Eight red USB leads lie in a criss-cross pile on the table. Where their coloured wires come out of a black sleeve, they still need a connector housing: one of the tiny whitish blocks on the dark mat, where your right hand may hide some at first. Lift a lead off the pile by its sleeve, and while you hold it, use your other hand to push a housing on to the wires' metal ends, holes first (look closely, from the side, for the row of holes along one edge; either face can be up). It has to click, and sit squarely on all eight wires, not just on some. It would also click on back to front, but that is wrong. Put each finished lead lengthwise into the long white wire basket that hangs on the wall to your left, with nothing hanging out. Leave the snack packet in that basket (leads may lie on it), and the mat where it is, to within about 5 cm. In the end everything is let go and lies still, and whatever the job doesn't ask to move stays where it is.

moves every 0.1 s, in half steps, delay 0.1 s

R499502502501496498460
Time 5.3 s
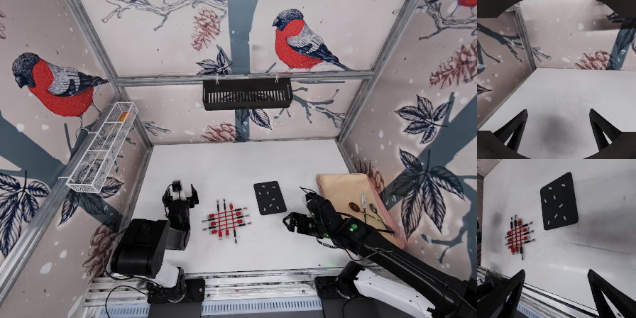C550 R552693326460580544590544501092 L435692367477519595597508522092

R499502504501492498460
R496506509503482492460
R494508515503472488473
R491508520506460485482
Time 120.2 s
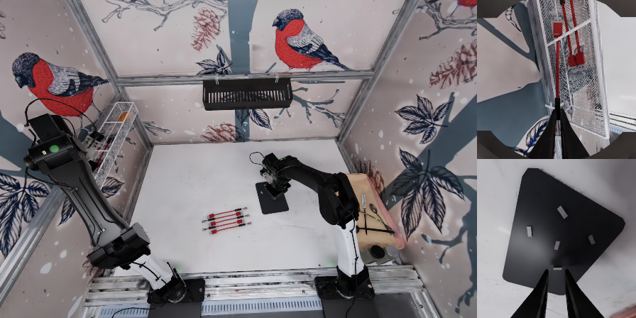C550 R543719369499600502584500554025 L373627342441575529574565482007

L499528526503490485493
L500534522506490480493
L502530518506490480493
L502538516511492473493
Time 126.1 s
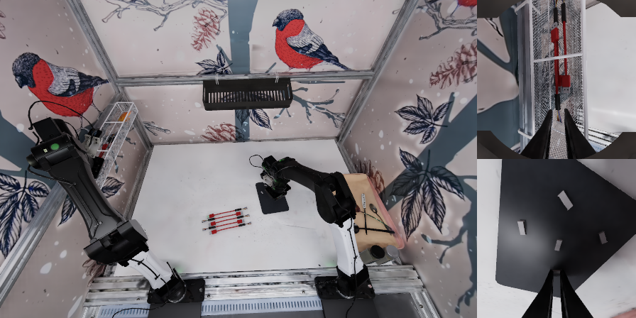C550 R544722367502600497584500554011 L378634348458582539589546498018

R498454496515490513490 L573470482500494524500
R501440488520484521490 L571486488499494519500
R499426480526476530490 L565504493499498512500
R490412483535468538490 L559514494501500506500
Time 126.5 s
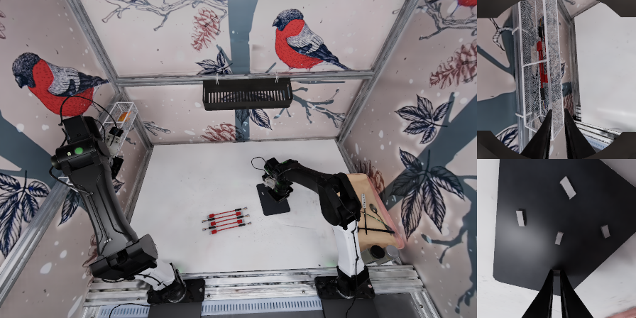C550 R547722363502600497582500557011 L393631347453579540584554494018

R478402490541464547490 L557524495500508500500
R470396494543460551490 L557528498499514497500
R467400495543460554490 L560532500499520494500
R470404491542458553490 L564536505500524493500
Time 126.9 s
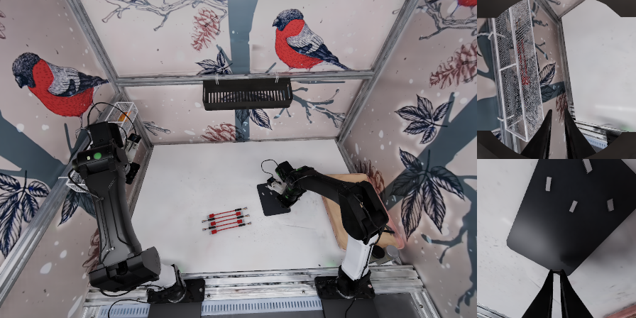C550 R550715355488599504573506568011 L404638347457581540584552486018

R471406485542456553490 L568540507500528490500
R470404484543456551490 L571540510500530490500
R469402481543456551490 L573540511501532488500
R470400480543454551490 L575540510501532488500
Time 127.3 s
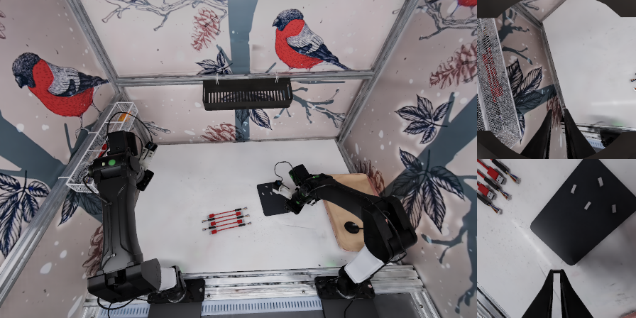C550 R552709348470595510560511580011 L414647347467585541585545473018

R472402476543454551490 L574540509501534488500
R475402473543454551490 L575540510501534488500
R474406470541456550490 L575540510499534487500
R473408472539458546490 L575540510499534487500
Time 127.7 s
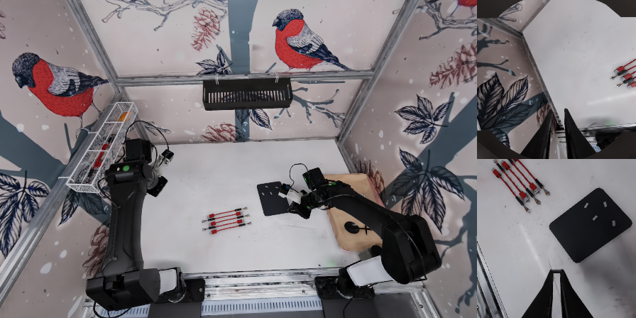C550 R553701343451586513544511589012 L426656347480589542583538459018

R472420481536464539490 L575540510499534487500
R473428486531470533490 L575542510499534487500
R475442490524478526490 L576540509499536487500
R479448495521486522490 L576540509500536486500
